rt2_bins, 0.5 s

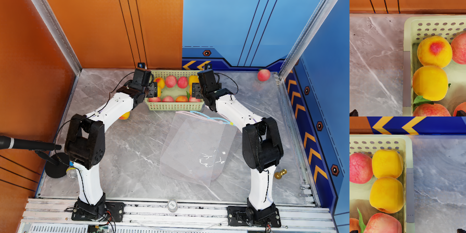R 530 -124 141, 74 1 -67, 2 -100 1, 83. L 527 158 141, 74 2 -68, 3 -100 -1, 83. Camera -99 -11 933, 51 3 -86, 3 -100 -1

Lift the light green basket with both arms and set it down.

0 155 130 105 127 128 129 73 155 126 104 128 127 128 76
